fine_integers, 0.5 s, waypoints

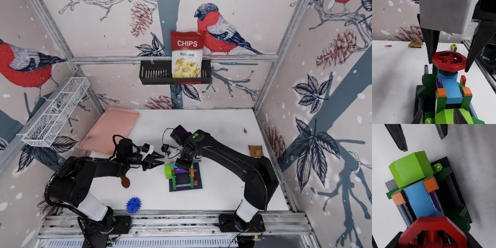R 236 -35 161, 12 27 -96, 95 -31 3, 54. L 258 65 149, 0 -99 -12, -100 -1 3, 31. Camera -127 -58 881, 64 0 -77, -1 -100 -1
23643,-3537,16063,-23982,-17518,-3842,5351,25820,6456,14903,13175,-12746,11279,3067

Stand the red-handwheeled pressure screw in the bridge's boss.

23688,-3532,15900,-29933,-6660,-4425,1253,25823,6457,14895,13179,-12752,11283,3041
